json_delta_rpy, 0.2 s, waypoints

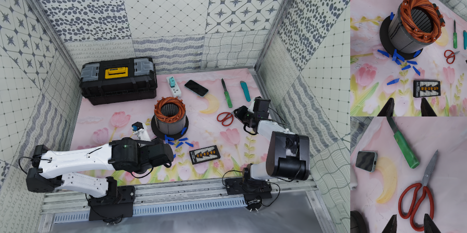R 345 -328 89, 72 17 -67, -38 -71 -59, 29. L 137 79 232, 67 -24 -70, 17 -87 46, 31. Camera -192 20 930, 54 -2 -84, -7 -100 -2

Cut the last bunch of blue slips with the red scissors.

{"right": {"position": {"x": -25.9, "y": 2.4, "z": 21.7}, "rotation": {"roll": 1.8, "pitch": 4.8, "yaw": 0.5}}, "left": {"position": {"x": 0.0, "y": 0.0, "z": 0.1}, "rotation": {"roll": -0.1, "pitch": -0.1, "yaw": 0.0}}}
